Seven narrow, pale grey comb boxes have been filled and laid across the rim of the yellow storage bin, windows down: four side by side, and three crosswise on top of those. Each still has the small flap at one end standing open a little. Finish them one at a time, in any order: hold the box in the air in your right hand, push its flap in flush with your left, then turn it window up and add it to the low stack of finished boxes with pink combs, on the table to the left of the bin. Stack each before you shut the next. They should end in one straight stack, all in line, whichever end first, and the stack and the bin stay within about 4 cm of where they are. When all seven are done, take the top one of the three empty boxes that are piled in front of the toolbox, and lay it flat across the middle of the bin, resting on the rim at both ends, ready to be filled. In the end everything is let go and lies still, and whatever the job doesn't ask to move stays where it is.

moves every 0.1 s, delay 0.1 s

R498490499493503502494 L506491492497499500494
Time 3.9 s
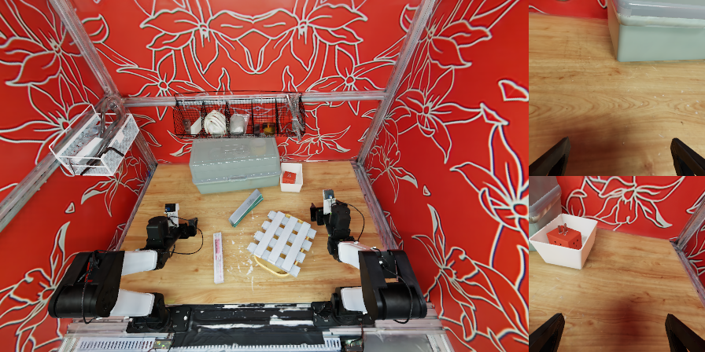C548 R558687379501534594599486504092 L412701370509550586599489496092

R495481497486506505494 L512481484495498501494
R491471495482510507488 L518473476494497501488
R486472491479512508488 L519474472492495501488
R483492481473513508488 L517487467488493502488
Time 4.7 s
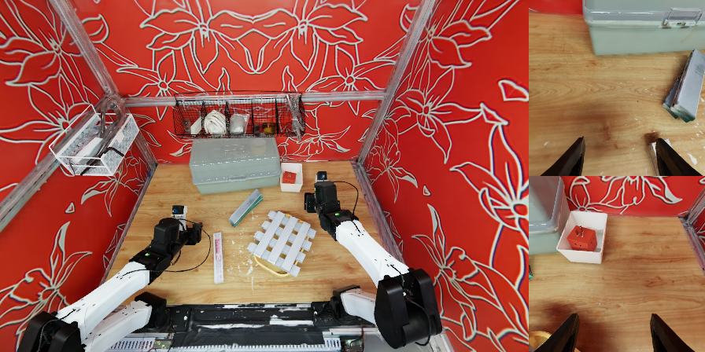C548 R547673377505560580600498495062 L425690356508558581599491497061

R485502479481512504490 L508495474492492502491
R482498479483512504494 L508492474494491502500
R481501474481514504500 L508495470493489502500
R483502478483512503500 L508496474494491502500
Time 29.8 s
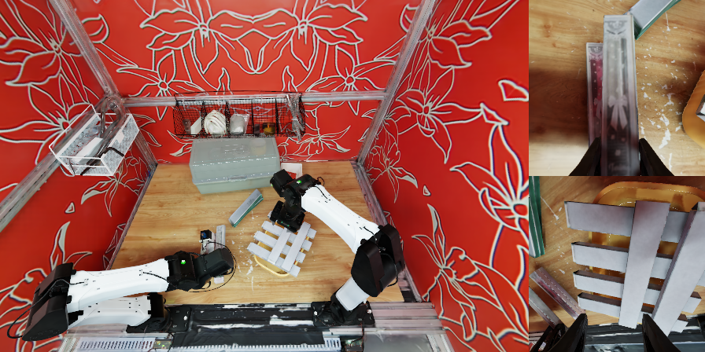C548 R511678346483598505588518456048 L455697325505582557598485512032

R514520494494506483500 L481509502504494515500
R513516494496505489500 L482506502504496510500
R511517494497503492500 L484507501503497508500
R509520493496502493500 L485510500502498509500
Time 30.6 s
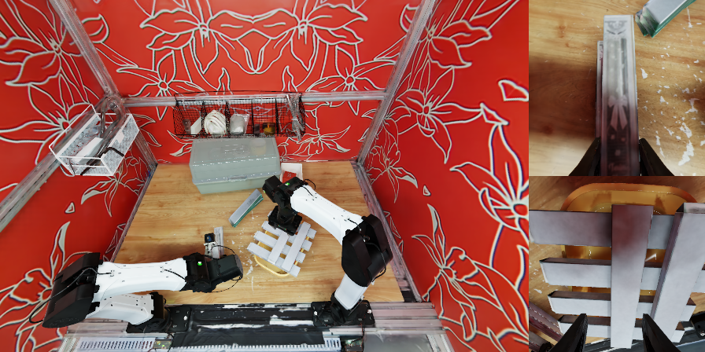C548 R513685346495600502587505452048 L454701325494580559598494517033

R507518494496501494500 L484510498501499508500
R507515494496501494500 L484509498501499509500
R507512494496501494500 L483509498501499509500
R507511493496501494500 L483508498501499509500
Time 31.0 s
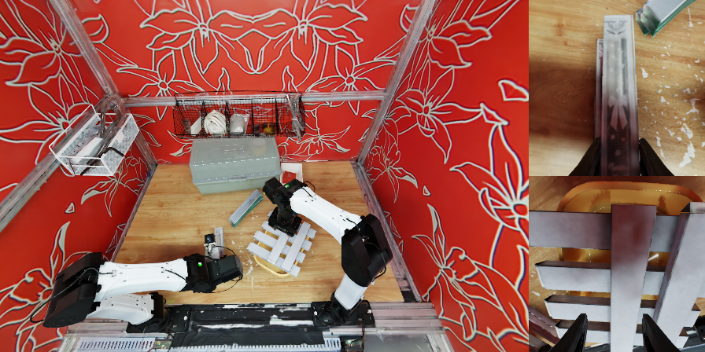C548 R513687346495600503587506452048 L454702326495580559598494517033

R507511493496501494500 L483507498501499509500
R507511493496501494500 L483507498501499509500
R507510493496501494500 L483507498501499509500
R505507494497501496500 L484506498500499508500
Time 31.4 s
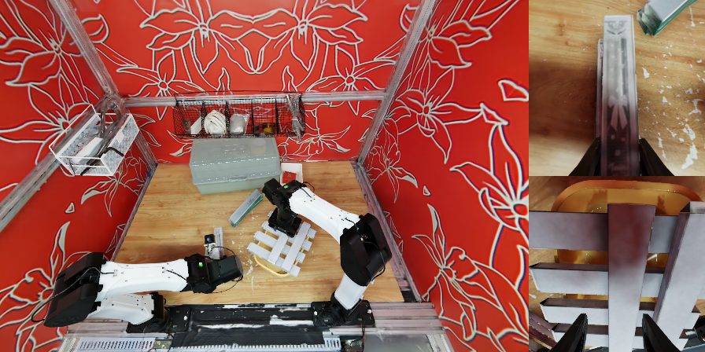C548 R513688346497600502587503452048 L454703325493580560598495518033

R504503496498501497500 L489503499500500506500
R503500497 L493501499500500504500
R502500498 L496500500
L498501500
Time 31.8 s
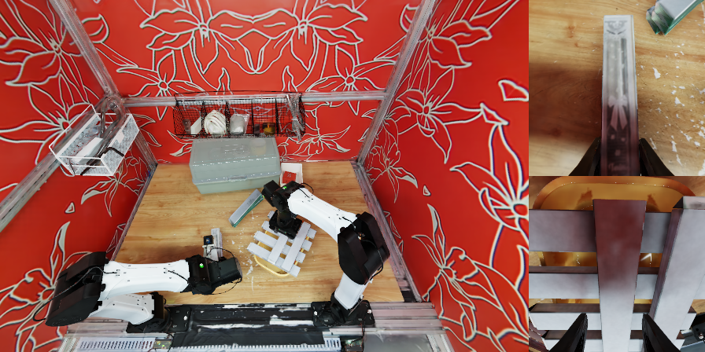C548 R514690345501600500587499451048 L451703325489579560598500518033

hold
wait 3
R498504500500501501500 L501504499
R497507499 L501507498
R497508499500502501500 L501508498
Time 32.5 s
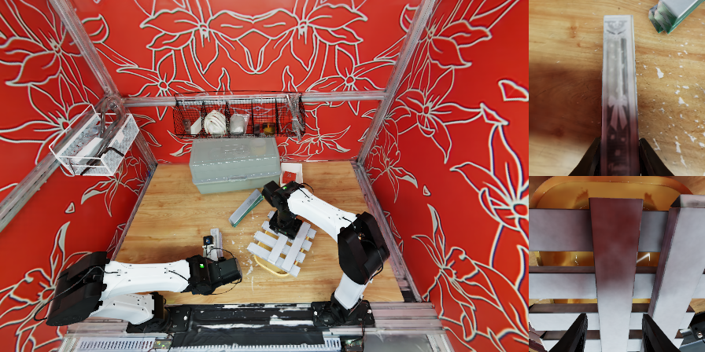C548 R515690344501600499587499450048 L450704325487579560598502518033

R496508500 L503506499
R496509502 L505504500500500497500
R496508503 L506503501500500497500
R497507503 L505503500500500497500
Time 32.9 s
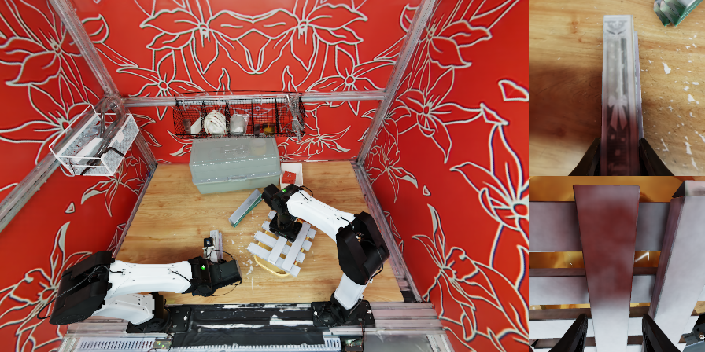C548 R515693343502600498586497449048 L449706325486579560598504518033

R497506503 L505503500
R497504502 L504502500
R497502503 L504501500
R496500503 L504500500
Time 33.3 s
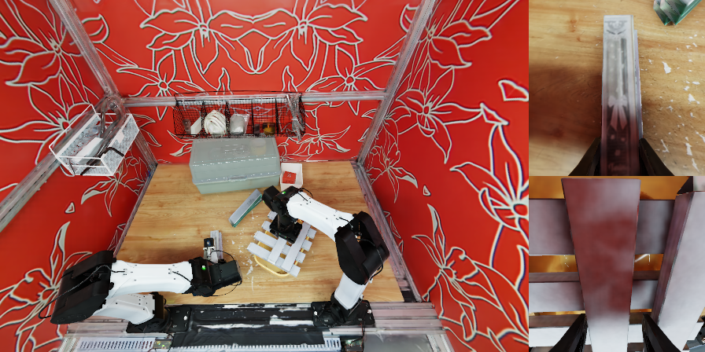C548 R515695343502600498586497449048 L449707325487579560598503518033

R496500503 L504500500
R497500503 L504500500
R497500502 L503500500
R497500502 L503500500
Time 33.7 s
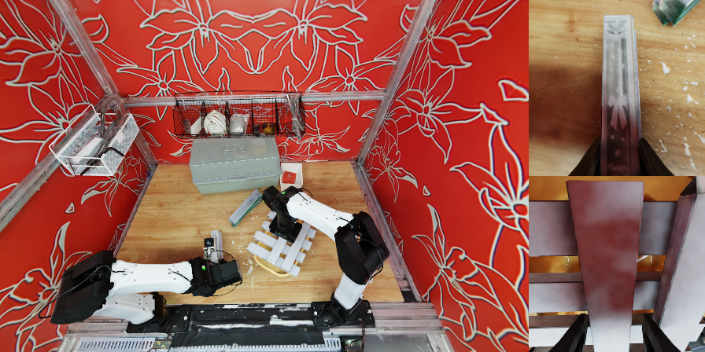C548 R515695343501600499586498449048 L450707325487579560598502518033

R498500501 L502500499
hold
hold
hold
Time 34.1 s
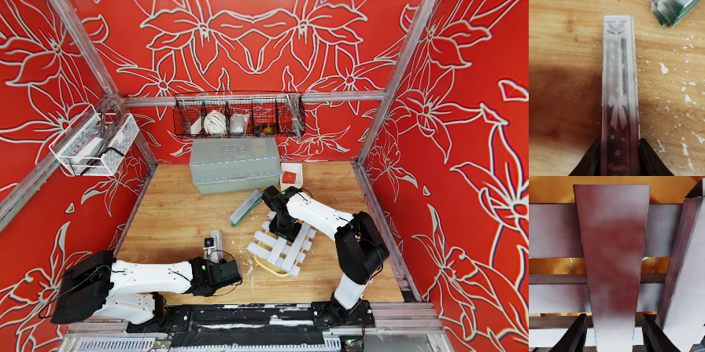C548 R514695344501600500586499449049 L450707325488579560598502518033

hold
R500499499500500500494 L501500499500500499540
R500499500500500500494 L501500500500500500540
R500499500500500500488 L501500500500500500524
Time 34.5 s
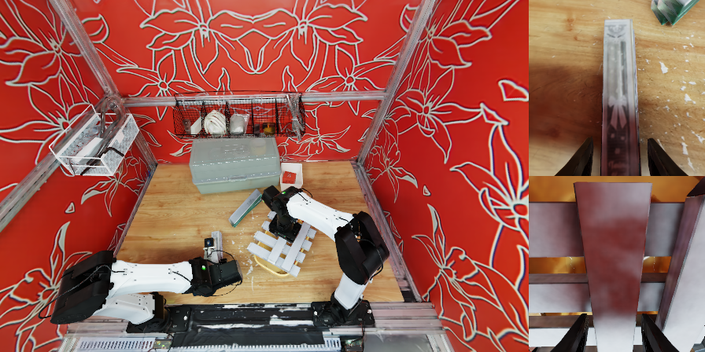C548 R514695343500600499586499449045 L450707325488579560598501518059

R500499500500500500488
R500499500500500500488
R500499500500500500488
R500499500500500500488
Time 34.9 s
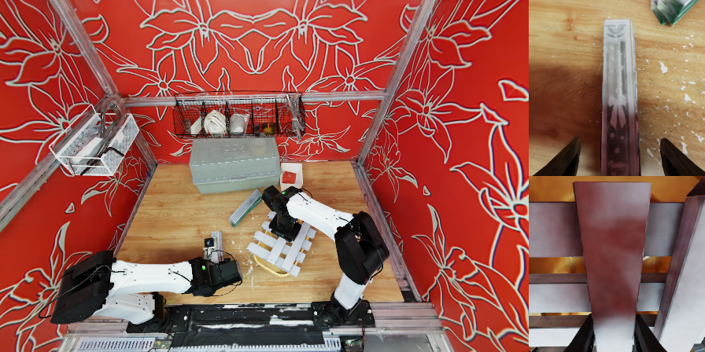C548 R514695343500600499586499449032 L450707325488579560598501518072

R500500500500500500494
R500499500500500500494
R500499500500500500494
R500499500500500500504
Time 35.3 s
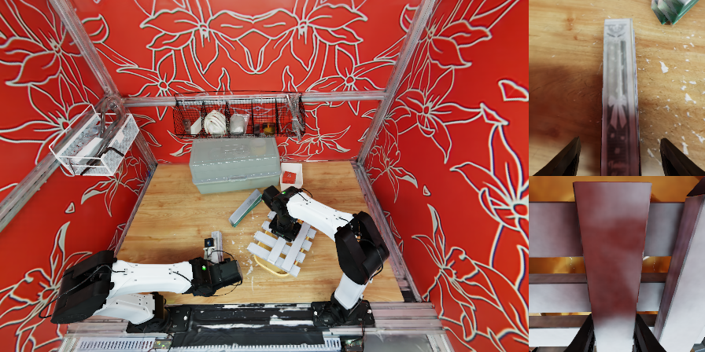C548 R514695343500600499586499449032 L450707325488579560598502518072

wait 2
R500497500 L500495500
R500494500 L500491500
R500486500 L501482500
R499478501 L500475500
R498470502503499507500 L500465500500502491500
R497466502505497514500 L499460500500503484500
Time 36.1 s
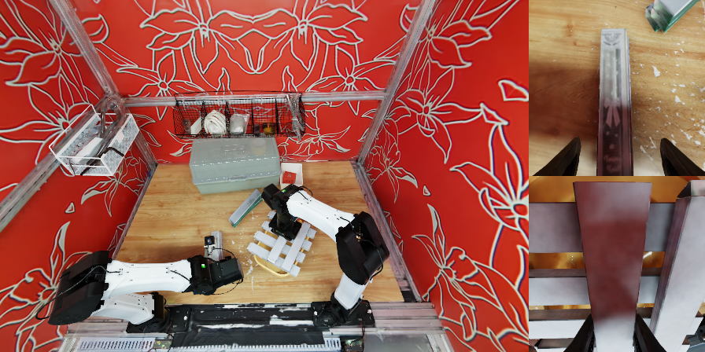C548 R514692343500600499586499449032 L452703325490579560598499518072

R497464503507496519500 L499458500500505478500
R495465506508495521500 L499461501499505478500
R491470508508493522500 L502467502498507479500
R487475509508492522500 L504470501498508479500
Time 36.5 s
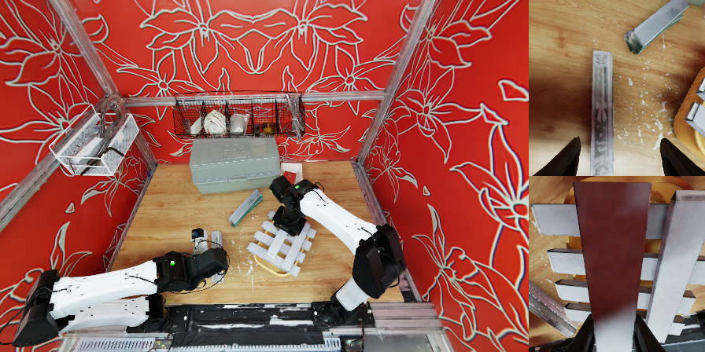C548 R514681344483598505585517450032 L452688325512578562595474515072

R484477512508492523500 L508470502498508478494
R481477514509492523500 L513468503499509475494
R479477516510492524500 L517468504500509474488
R477477517511492525500 L520466505501510472488
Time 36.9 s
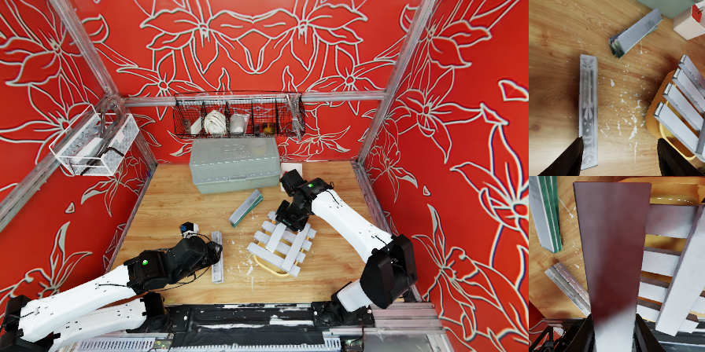C548 R511674346464593509582537455032 L452679326531574559587453514064

R476477519512492526500 L521466505502510471488
R475476521513492526500 L522467506503510470488
R473476522514492526500 L523469505503511470488
R473475523515492527500 L523470505504511470488
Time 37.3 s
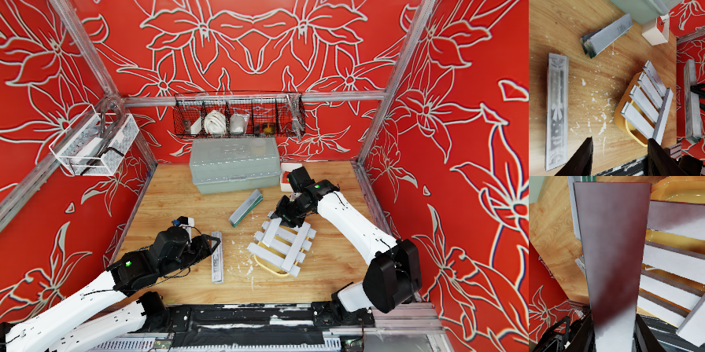C548 R506670350444582512573556461032 L455671329552563557572431511046

R472475523515493527500 L523469505504510469488
R472474523516493528500 L523468504505510468488
R472473523516493528500 L523468504505509467488
R472473523516494528500 L522467505506509466488
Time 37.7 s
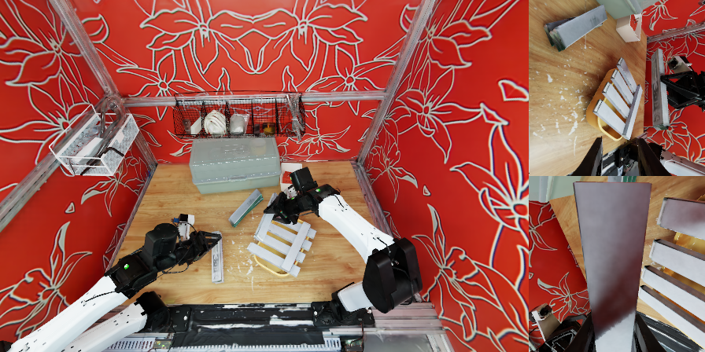C548 R499668354427567515561573468032 L460666330569548554552415508028

R472473524516494528500 L520466505506509466490
R472474523516494528500 L518465505507508465495
R473477523515494528500 L517466504508508465500
R475478521515495528500 L515467502509507466500
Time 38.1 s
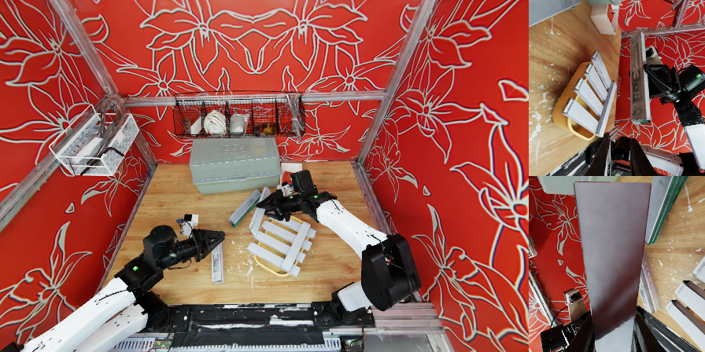C548 R492665358413547517543587477032 L465664332582528550527404508016

R482478516514496522500 L510467501509506473500
R484475513515496521500 L509464501511504480500
R486474512515496520500 L508465502511503486500
R486478510514496519500 L508471501511502490500
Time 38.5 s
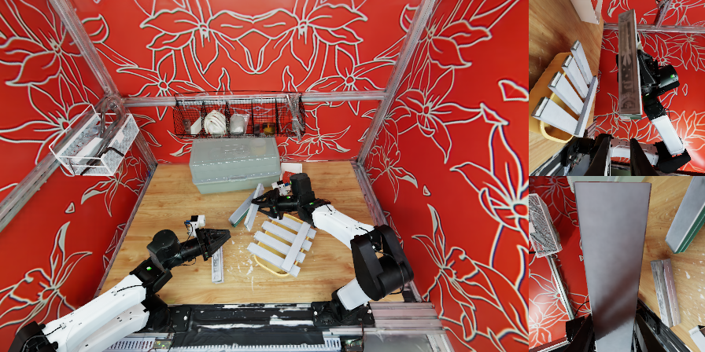C548 R486663363405527518524596483032 L469662334587510547507401508016

R489483507512496515500 L506478500509501493500
R490482505512496514500 L506480500508501494500
R489481503513496515500 L505480501508500495500
R489484502513496515500 L505482503508500495500
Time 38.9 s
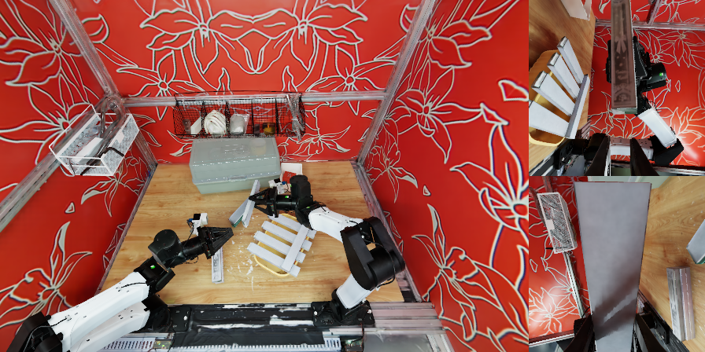C548 R484663365403517517515598487032 L471661334589508546505400507016

R490486500512496515500 L505481503508500495500
R493484500511497512500 L503478503508499495500
R496482499510498509500 L501477502509499495500
R499483498510498506500 L500476502509499495500
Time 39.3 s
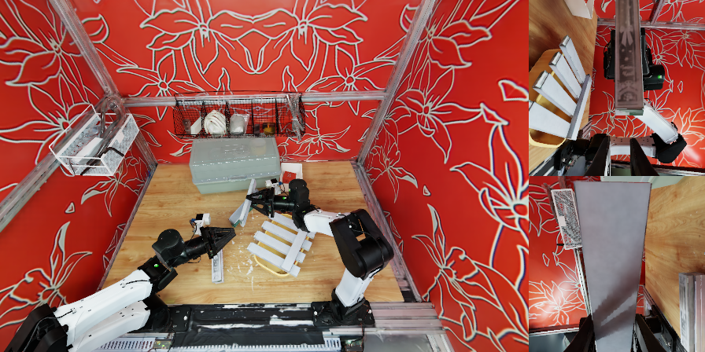C548 R481663366402507516505599490032 L472663335589509545506401508016

R499488497508498504500 L500477502509499495500
R500491497507499503500 L500477501508500495500
R500491498507499503500 L500477501508500495500
R500493498506499503500 L500480500508500495500
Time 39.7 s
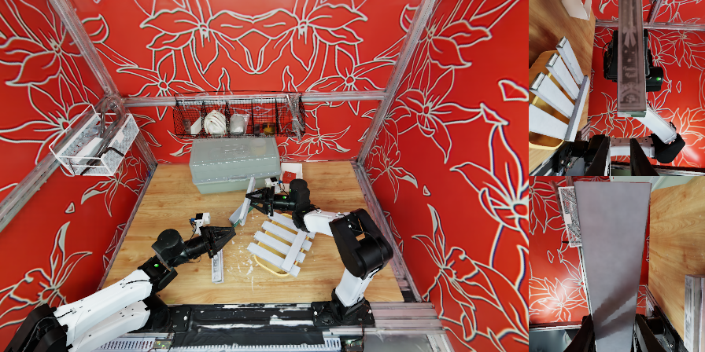C548 R481661366401504515503600493032 L472661335589507546504400507016

R500494499505499502500 L499486500506500497500
R500497499503500501500 L499492500504500498500
L499497500
hold
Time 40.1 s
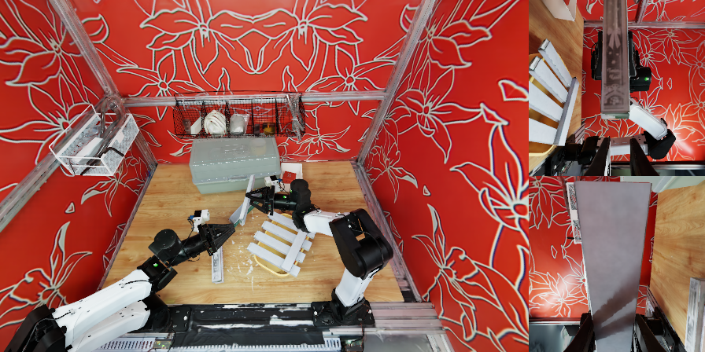C548 R481658365401501515501600498032 L472656335589501546500400501016

hold
L500502500
L500502500
L500502500
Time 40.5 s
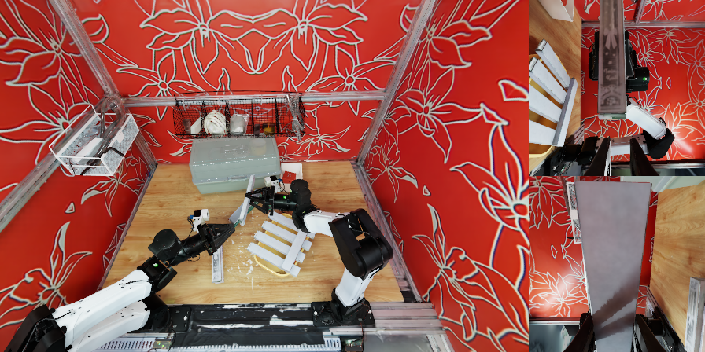C548 R481659365401501515501600498032 L472656335589500546500400500016

L500502500
L500502500
L500502500
L500502500
L500502500
L500502500
L500502500
L500502500
L500502500
L500502500
L502502502
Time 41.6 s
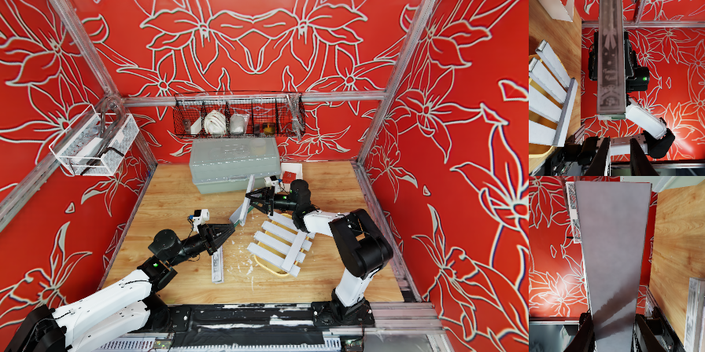C548 R481659365401501514501600498032 L472656335589500546500400500016

L505502503
L507502505
L507498506
L508492504
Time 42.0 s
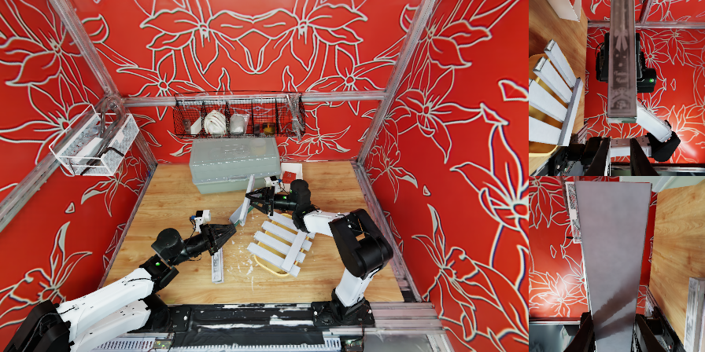C548 R481659365401501514501600498032 L474660336589504546503400504016

L509489503503500498500
L510489503503499497500
L508490503503499498500
L507492505503499498500
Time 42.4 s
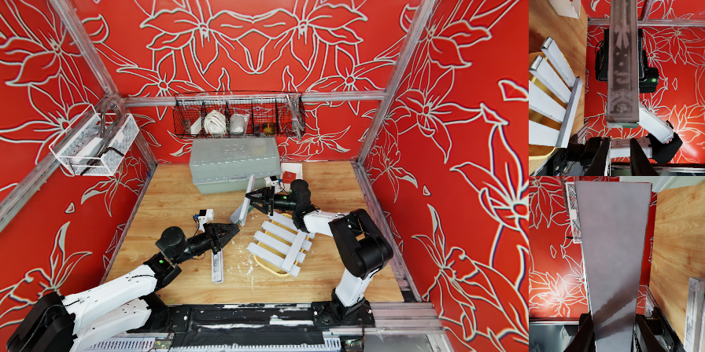C548 R481659365401501515501600498032 L476659336589504545503400503016

L507491506503498498500
L507491506503499498500
L506491506503499498500
L504490509503499497500
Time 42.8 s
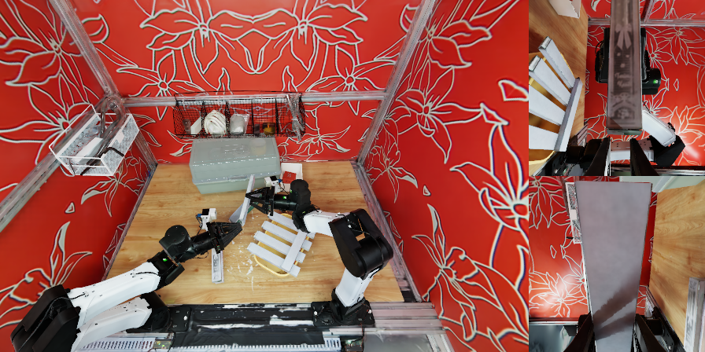C548 R481659365401501515501600498032 L478659338589505545503400503016

L503491507503499497500
L501491508503499497500
L499491508503499497500
L499491509503499498500
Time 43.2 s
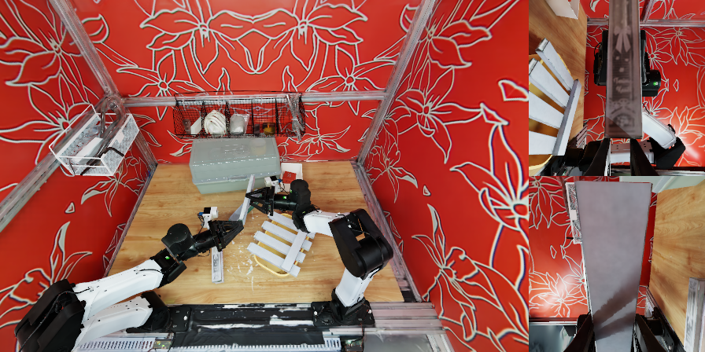C548 R481659365401501515501600498032 L479659339589504545503400503016

L498491510502499498500
L497491511502499498500
R499500498 L497492512502499498500
R499500497 L496492514502499498500
